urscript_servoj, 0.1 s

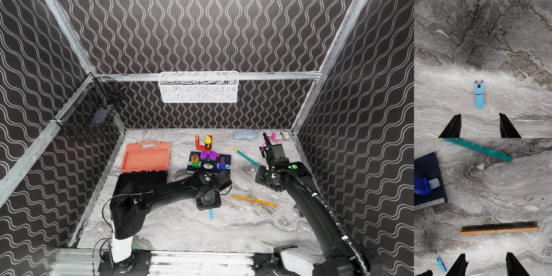R joints 11 72 65 -60 2 32, 281 -256 187, 39 4 -92, -33 -92 -19, 42. L joints -59 114 87 -58 -1 -68, 213 -29 72, 6 -7 -100, 16 -98 8, 42. Camera -82 -44 870, 66 4 -75, 3 -100 -3
servoj([0.1999, 1.2524, 1.1432, -1.0477, 0.0326, 0.5646]) # right
rq_move(141) # right
servoj([-1.0220, 1.9857, 1.5252, -1.0065, -0.0164, -1.1838]) # left
rq_move(140) # left

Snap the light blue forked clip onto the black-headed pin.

servoj([0.1442, 1.2224, 1.1891, -1.0317, 0.0091, 0.5416]) # right
rq_move(142) # right
servoj([-1.0325, 2.0480, 1.5891, -1.0976, -0.0025, -1.2121]) # left
rq_move(139) # left
